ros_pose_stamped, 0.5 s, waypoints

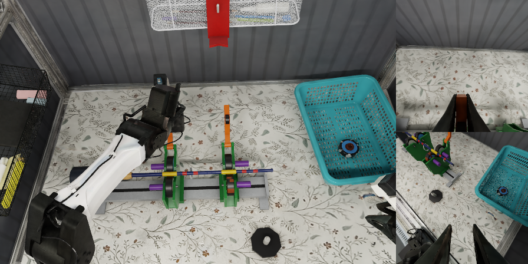R 200 -338 229, 49 45 -74, 67 -74 0, 36. L 499 134 200, 74 1 -67, 2 -100 0, 14. Camera -16 -7 924, 53 7 -85, 2 -100 -7
right_pose: {position: {x: 0.2000, y: -0.3381, z: 0.2287}, orientation: {x: -0.871, y: -0.337, z: -0.333, w: 0.129}}
right_gripper: {position: 0.0362}
left_pose: {position: {x: 0.4985, y: 0.1342, z: 0.1999}, orientation: {x: -0.913, y: -0.010, z: -0.408, w: 0.002}}
left_gripper: {position: 0.0139}

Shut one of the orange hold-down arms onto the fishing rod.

right_pose: {position: {x: 0.2000, y: -0.3381, z: 0.2288}, orientation: {x: -0.871, y: -0.337, z: -0.334, w: 0.128}}
right_gripper: {position: 0.0363}
left_pose: {position: {x: 0.4111, y: 0.1325, z: 0.2309}, orientation: {x: -0.898, y: -0.012, z: -0.439, w: 0.009}}
left_gripper: {position: 0.0116}
